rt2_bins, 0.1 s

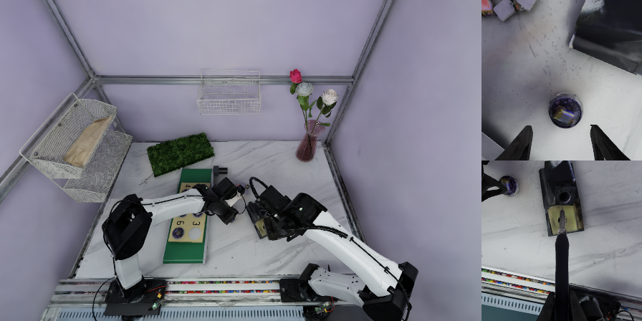R 150 -184 196, 24 4 -97, 23 -97 1, 13. L 280 -13 59, 24 -25 -94, -75 -67 -1, 57. Camera -126 -59 897, 63 -1 -77, -1 -100 0

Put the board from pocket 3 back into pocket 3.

0 128 128 127 128 128 128 255 128 128 126 128 128 128 99
